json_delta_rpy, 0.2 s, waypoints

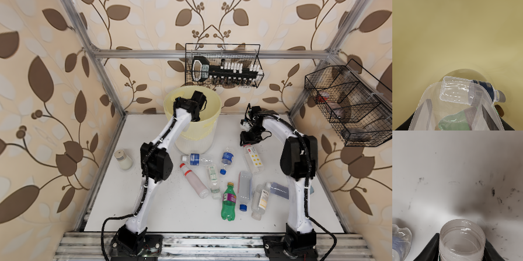R 471 -208 37, 8 18 -98, 22 -96 -16, 43. L 534 124 155, 51 23 -83, 50 -86 7, 57. Camera -57 63 802, 63 1 -77, 1 -100 0

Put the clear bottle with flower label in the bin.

{"right": {"position": {"x": -3.9, "y": 6.4, "z": 53.0}, "rotation": {"roll": 1.0, "pitch": -1.4, "yaw": 0.5}, "grip": 0.12}, "left": {"position": {"x": -3.0, "y": 7.8, "z": -18.6}, "rotation": {"roll": 2.6, "pitch": 3.0, "yaw": 0.6}, "grip": 0.80}}
